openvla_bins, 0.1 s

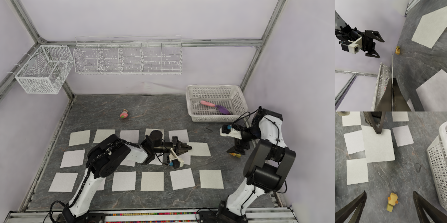R 295 150 849, -53 43 73, 15 -80 58, 91. L 107 185 878, 100 6 8, -9 82 57, 2. Camera 883, 1 -63 -78

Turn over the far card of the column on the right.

130 134 126 127 132 127 255 131 128 128 89 120 127 0
